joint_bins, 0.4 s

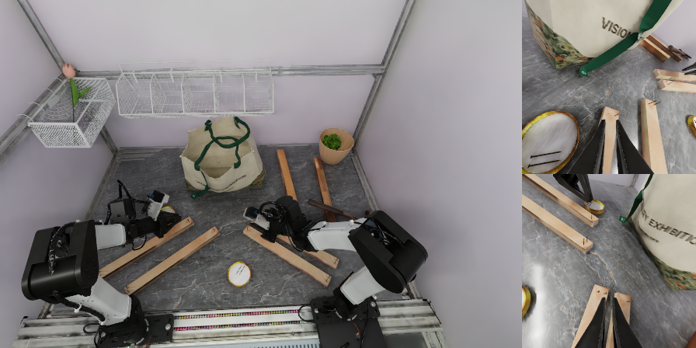R joints 34 85 28 21 -18 -30, 278 -55 82, 47 68 -56, 88 -40 25, 11. L joints 9 93 33 8 51 25, 331 224 66, 50 -71 -50, -66 -68 31, 12. Camera -135 -24 855, 63 -7 -77, -10 -99 2

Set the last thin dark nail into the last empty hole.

149 129 157 66 145 91 32 121 121 146 88 93 87 33
